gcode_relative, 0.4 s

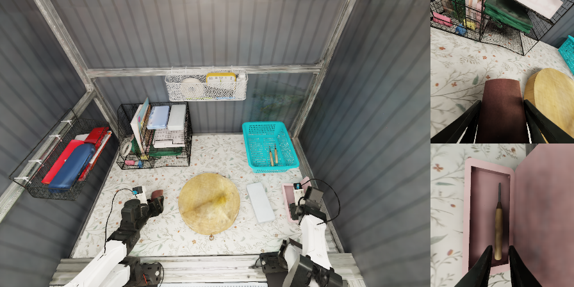R 185 -430 52, 39 -30 -87, -12 -95 28, 25. L 281 244 86, 82 -18 -54, 0 -95 32, 66. Camera -100 -36 899, 65 -3 -76, -8 -100 -3

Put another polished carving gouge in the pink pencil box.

T1 G91 G1 X31.7 Y13.2 Z73.2 A3.1 B0.3 C-0.3 S24.7
T2 G91 G1 X0.0 Y0.0 Z0.0 A0.0 B0.0 C0.0 S50.1
